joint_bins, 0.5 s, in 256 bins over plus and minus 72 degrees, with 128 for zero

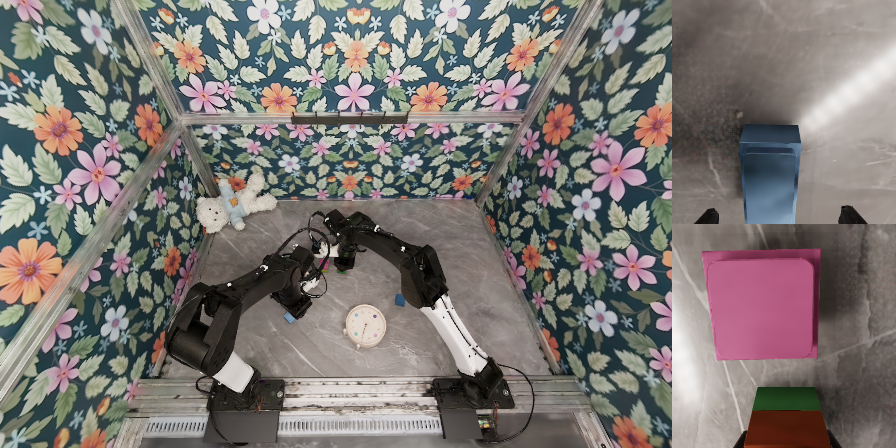R joints 41 147 134 -70 -4 -39, 394 39 34, 4 13 -99, 98 -18 1, 31. L joints -26 90 53 -53 1 14, 228 193 51, -1 0 -100, -65 -76 1, 60. Camera -118 62 886, 64 0 -77, -1 -100 0

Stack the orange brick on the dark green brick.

128 129 130 126 128 128 0 128 128 128 128 128 128 164
